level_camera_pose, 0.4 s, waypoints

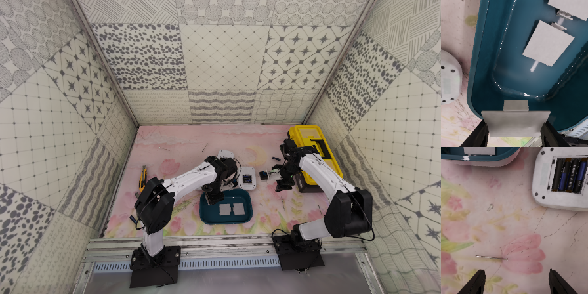R 279 774 374, -20 98 -3, -10 1 99, 65. L -25 797 312, -10 99 -6, 39 -1 -92, 53. Camera 902, 2 80 61, 100 -2 0
R570693344480598497490501599065 L494699328490599494539499408053

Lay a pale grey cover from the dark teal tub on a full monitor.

R570693344480598498490500600066 L483693348495600506595506469042
